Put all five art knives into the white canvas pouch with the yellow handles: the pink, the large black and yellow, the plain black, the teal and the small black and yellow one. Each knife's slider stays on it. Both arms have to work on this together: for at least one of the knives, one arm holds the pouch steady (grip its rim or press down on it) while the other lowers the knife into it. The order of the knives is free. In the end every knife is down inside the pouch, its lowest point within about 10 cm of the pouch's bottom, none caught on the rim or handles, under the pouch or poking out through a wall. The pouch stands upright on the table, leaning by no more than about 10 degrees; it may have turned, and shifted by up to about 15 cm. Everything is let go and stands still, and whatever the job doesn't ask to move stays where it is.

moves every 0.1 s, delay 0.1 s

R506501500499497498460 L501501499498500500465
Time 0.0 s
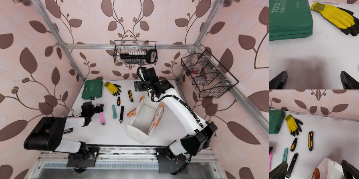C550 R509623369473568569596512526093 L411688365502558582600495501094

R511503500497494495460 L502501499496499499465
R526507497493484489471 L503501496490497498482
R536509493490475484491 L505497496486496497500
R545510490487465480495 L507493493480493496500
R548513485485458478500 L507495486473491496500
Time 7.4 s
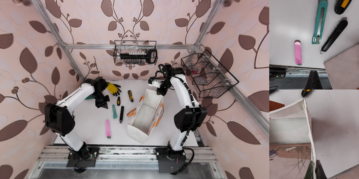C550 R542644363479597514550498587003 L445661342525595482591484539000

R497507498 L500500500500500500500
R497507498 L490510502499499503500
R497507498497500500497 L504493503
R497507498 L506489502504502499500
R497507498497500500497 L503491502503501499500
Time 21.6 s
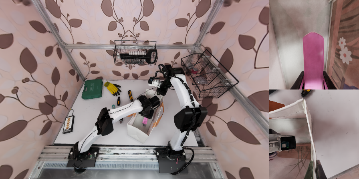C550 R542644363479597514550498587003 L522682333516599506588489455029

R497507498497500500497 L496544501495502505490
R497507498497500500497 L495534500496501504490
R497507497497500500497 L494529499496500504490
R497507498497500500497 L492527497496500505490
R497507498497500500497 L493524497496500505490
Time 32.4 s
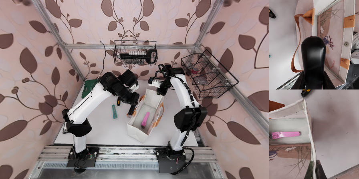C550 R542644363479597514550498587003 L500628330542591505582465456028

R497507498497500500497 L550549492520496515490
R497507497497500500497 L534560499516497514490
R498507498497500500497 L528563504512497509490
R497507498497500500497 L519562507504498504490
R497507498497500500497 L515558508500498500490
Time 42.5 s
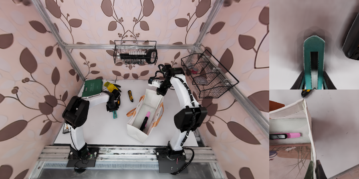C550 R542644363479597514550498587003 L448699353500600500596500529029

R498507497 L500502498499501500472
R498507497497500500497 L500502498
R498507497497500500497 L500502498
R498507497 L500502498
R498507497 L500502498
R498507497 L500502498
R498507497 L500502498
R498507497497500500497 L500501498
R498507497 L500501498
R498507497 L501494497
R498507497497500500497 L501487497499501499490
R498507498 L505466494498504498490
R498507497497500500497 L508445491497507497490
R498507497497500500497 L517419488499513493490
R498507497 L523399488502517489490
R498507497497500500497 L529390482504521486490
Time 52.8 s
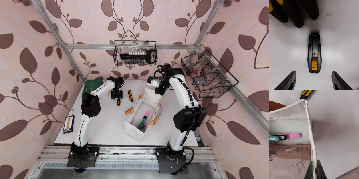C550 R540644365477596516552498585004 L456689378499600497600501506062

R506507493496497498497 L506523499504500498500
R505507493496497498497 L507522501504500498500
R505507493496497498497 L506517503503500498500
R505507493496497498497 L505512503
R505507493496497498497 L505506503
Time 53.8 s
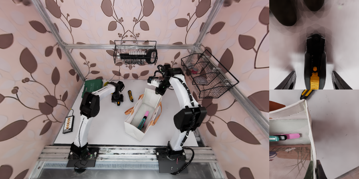C550 R540644365477596516552498585004 L456699376500600499600500506058

R505507493496497498497 L503503499499501500488
R506507493496497498497 L503503500
R506507493496497498497 L502503501
R505507493496497498497 L501503501
R505507493496497498497 L501503501500500500460
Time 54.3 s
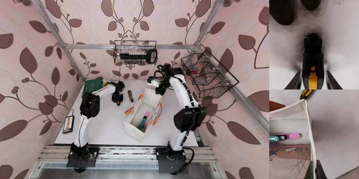C550 R540644365477596516552498585004 L457699376500600499600500506042

R505507493496497498497 L500504500499500500460
R505507493496497498497 L500504499499500500468
R505507493496497498497 L500504499499500500468
R506507493496497498497 L499504499499500501468
R506507493496497498497 L499504499
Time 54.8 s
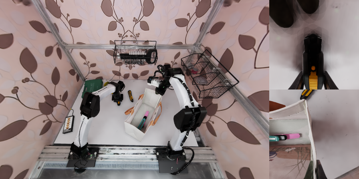C550 R540644365477596516552498585004 L457698377500600500600500506033

R505507493496497498497 L499504498
R505507493496497498497 L499504498
R505506493496497498497 L499504498
R505507493496497498497 L499504498
R506507493496497498497 L499504498
R506507493496497498497 L499504498
R505507493496497498497 L499504498
R505507493496497498497 L500497497
R505507493496497498497 L500490497499501500490
R505507493496497498497 L503469495500503499490
R506507493496497498497 L505449492501505498490
R506507493496497498497 L511423487504509497490
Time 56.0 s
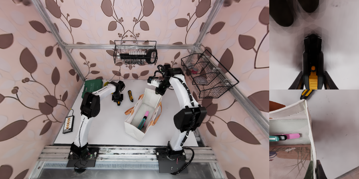C550 R540644365477596516552498585004 L457697376499600498600501506033

R506507493496497498497 L515402485508513495490
R505506493496497498497 L520385479512517493490
R505507493496497498497 L522377475516520491490
R505507493496497498497 L524380469518522491490
R506507493496497498497 L524388465518523491490
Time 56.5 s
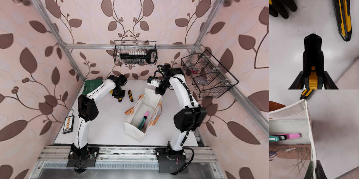C550 R540644365477596516552498585004 L465670370504600506599497488033

R506507493496497498497 L528397461518523491490
R506507493496497498497 L530403460519523490490
R505507493496497498497 L534410454519521489490
R505507493496497498497 L538414451520518487490
R505507493496497498497 L543429445516511486490
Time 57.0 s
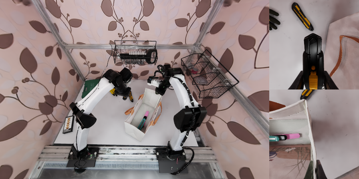C550 R540644365477596516552498585004 L482640356518596521591492459033

R506507493496497498497 L548441443513505485490
R506507493496497498497 L547465442506499488490
R505507493496497498497 L545483445502495491490
R505507493496497498497 L534511452496493498490
R505507493496497498497 L528533460492492504490
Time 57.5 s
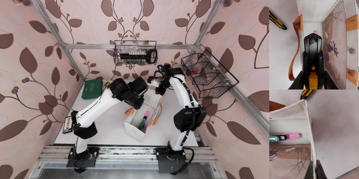C550 R540644365477596516552498585004 L504631330529593523584487447033

R506507493496497498497 L516555470488494508490
R506506493496497498497 L510565476486495510490
R506507493496497498497 L502563483486496507490
R505507493496497498497 L503554489487497501490
R505507493496497498497 L503546492489499497490
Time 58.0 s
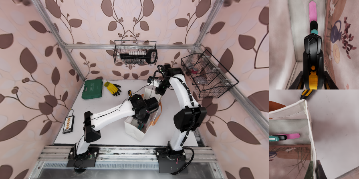C550 R540644365477596516552498585004 L507660316507600506587497451033

R505506493496497498497 L504540494490500495490
R506507493496497498497 L506530499493500493490
R506507493496497498497 L506526501494500493490
R506507493496497498497 L506520502496500493490
R505507493496497498497 L505516502497501494490
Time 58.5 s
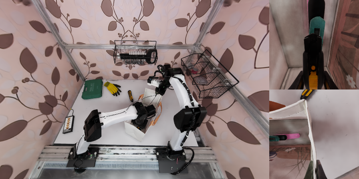C550 R540644365477596516552498585004 L505681312502600493588495453033

R505507493496497498497 L505507503498501494490
R505507493496497498497 L505501504499501494490
R506507493496497498497 L504497504499501494490
R506507493496497498497 L502496503499501495490
R506507493496497498497 L501496502499501496490
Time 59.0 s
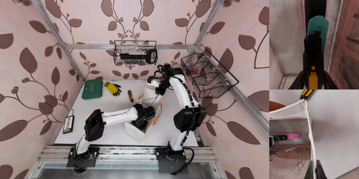C550 R540644365477596516552498585003 L506686312504600492588492453033

R504506493496497498497 L500496501498500497490
R504506493496497498497 L500495501498500497490
R504506493496497498497 L500495501498500497490
R504506493496497498497 L499495501499500497490
R504506493496497498497 L499496501
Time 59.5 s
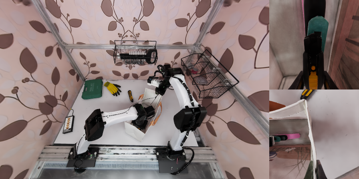C550 R540644365477596516552498585004 L507686312506599491588491453033

R505506493496497498497 L499495500
R505506493496497498497 L499495500
R504506493496497498497 L499495500
R504506493496497498497 L500487500500500498514
R504506493496497498497 L501480500502501498511
R505506493496497498497 L504459504505500497509
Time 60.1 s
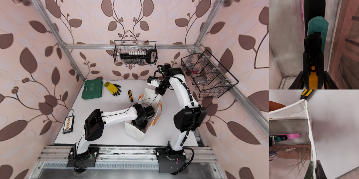C550 R540644365477596516552498585003 L507686312506599491587490452038

R505506493496497498497 L508438508509500496500
R504506493496497498497 L512417515514499493500
R504506493496497498497 L510409518518497492500
R504506493496497498497 L503406523521496491500
R505506493496497498497 L499405528524494490500
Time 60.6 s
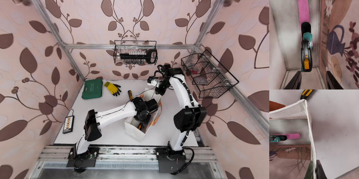C550 R540644365477596516552498586004 L513664318516599502586487451043

R505506493496497498497 L492407539526494487500
R504506493496497498497 L487411549527494486500
R504506493496497498497 L472429560525495491500
R504506493496497498497 L460434573525495493500
R505506493496497498497 L448456579521495499520
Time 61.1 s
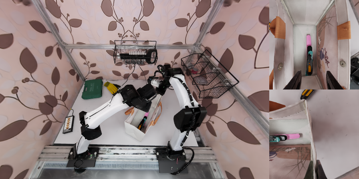C550 R540644365477596516552498586004 L513636334532590529586485452043

R505506493496497498497 L443466578518496501520
R504506493496497498497 L446484573514496503511
R504506493496497498497 L450499568510495504500
R504506493496497498497 L463520560506491502500
R505506493496498498497 L474535555503488500500
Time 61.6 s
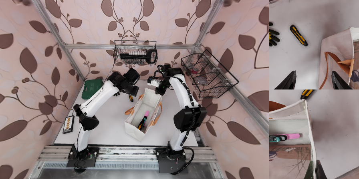C550 R540644365477596516552498586004 L491638365521589540592496461062

R505506493496497498497 L489552549501482497500
R504506493496497498497 L499559547501476493500
R504506493496497498497 L507563543501471490500
R504506493496497498497 L510561541502467489500
R505506493496498498497 L510546536505469488500
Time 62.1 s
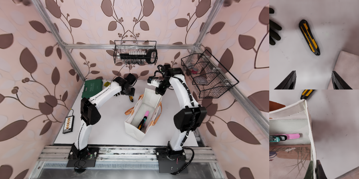C550 R540644365477596516552498586004 L485667379510593535599495484062

R504506493496498498497 L509534532506471489500
R505506493496498498497 L506516526507477490500
R505506493496498498497 L505504523508482492500
R505506493496498498497 L502494518508487494500
R504506493496497498497 L500490514507491497500
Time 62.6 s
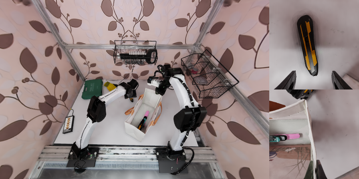C550 R540644365477596516552498586004 L488684386509593536599487510062

R504506493496498498497 L499490511506494498500
R504506493496498498497 L498490510505495499500
R505506493496498498497 L498490509505496499500
R505506493496498498497 L498490509505496500500
R505506493496498498497 L498491508504497500500
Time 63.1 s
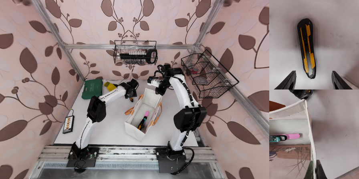C550 R540644365477596516552498586004 L489684387509592539598485513062

R504506493496498498497 L498491506503498500500
R505506493496498498497 L500492505
R505506493496498498497 L501492504
R505506493496498498497 L502494502
R504506493496498498497 L501497500
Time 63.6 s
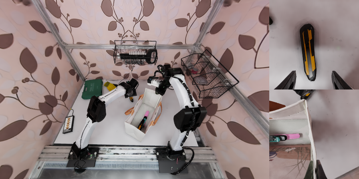C550 R540644365477596516552498586004 L488682389508591541598485515062

R504506493496498498497
R505506493496498498497
R505506493496498498497
R505506493496498498497
R505506493496498498497
R505506493496498498497
R504506493496498498497
R504506493496498498497
R504506493496498498497 L502501499
R505506493496498498497 L504503500501500499500
R505506493496498498497 L505510500
R505506493496498498497 L506517499502499498500
R505506493496498498497 L503527498
R504506493496498498497 L502531498
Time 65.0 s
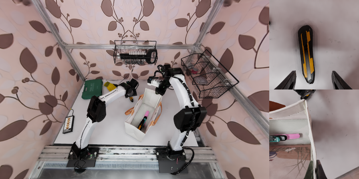C550 R540644365477596516551498586004 L488685390509590542597483516062

R504506493496498498497 L503528500
R505507493496498498497 L504527500501499499500
R505506493496498498497 L502527498
R505506493496498498497 L501525497499499501500
R504506493496498498497 L500524496
